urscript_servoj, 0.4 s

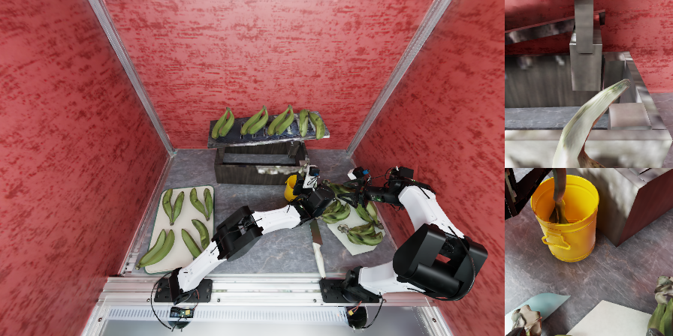R joints -28 88 68 -56 -53 -72, 330 -325 189, 50 63 -59, 79 -62 0, 66. L joints -63 138 109 14 -65 -10, 404 -163 195, 99 4 -11, 3 -100 -7, 24. Camera -51 59 797, 63 -1 -77, 0 -100 1
servoj([-0.4837, 1.5322, 1.1785, -0.9693, -0.9335, -1.2593]) # right
rq_move(70) # right
servoj([-1.1006, 2.4000, 1.8938, 0.2530, -1.1307, -0.1683]) # left
rq_move(187) # left

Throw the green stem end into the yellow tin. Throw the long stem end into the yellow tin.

rq_move(68) # right
servoj([-1.0956, 2.4542, 1.8577, 0.3518, -1.1471, -0.1672]) # left
rq_move(217) # left
